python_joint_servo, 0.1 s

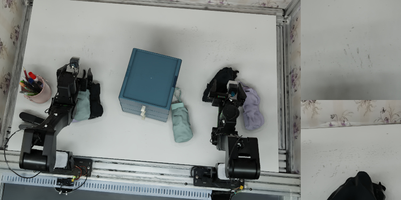R joints 1 90 12 65 5 2, 364 -305 103, 98 -6 -21, -7 -100 -2, 89. L joints -3 84 27 26 -3 6, 385 295 86, 87 1 -50, -5 -99 -12, 89. Camera -83 -37 1455, 26 2 -97, 8 -100 0
right.servo_j([0.024, 1.575, 0.211, 1.137, 0.092, 0.044])
right.gripper.move(0.089)
left.servo_j([-0.044, 1.471, 0.480, 0.461, -0.044, 0.106])
left.gripper.move(0.089)

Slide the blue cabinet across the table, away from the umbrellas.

right.servo_j([0.007, 1.459, 0.258, 0.918, 0.034, 0.037])
right.gripper.move(0.056)
left.servo_j([-0.044, 1.424, 0.512, 0.382, -0.044, 0.106])
